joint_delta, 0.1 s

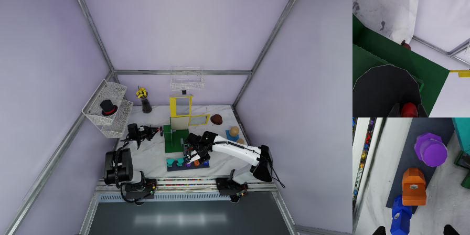R joints 59 87 74 -76 0 -55, 134 -81 143, -1 0 -100, 91 41 -1, 51. L joints 10 83 34 16 59 -84, 348 216 153, 57 -78 -27, 47 4 88, 16. Camera -126 80 892, 62 -2 -78, -2 -100 1

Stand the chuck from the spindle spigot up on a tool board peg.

R500501493507501500501 L500500500500500500484
